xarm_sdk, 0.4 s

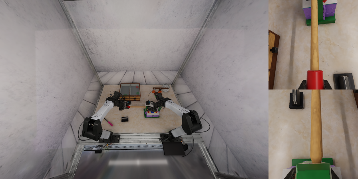R 260 -92 134, 1 71 -70, 100 -1 0, 41. L 266 127 168, 10 -65 -75, -99 1 -14, 20. Camera -117 59 902, 65 -1 -76, -1 -100 0
right.set_servo_cartesian([260.5, -91.7, 133.5, 179.9, -45.6, 89.6])
right.set_gripper_position(399)
left.set_servo_cartesian([266.4, 127.2, 168.0, -169.1, -40.1, -97.8])
left.set_gripper_position(191)

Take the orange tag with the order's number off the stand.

right.set_gripper_position(294)
left.set_servo_cartesian([270.8, 114.6, 167.9, -169.9, -40.2, -99.4])
left.set_gripper_position(73)
